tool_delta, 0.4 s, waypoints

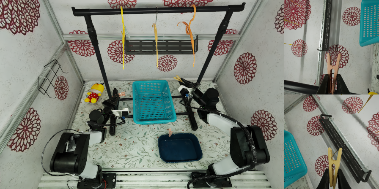R 225 574 574, -62 -16 77, 49 -84 21, 15. L -146 647 514, 46 -17 87, 7 99 15, 14. Camera 895, 0 77 64, 100 0 0

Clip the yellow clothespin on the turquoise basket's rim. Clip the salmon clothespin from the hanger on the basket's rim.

R466424436535483446493 L530576468476517529495
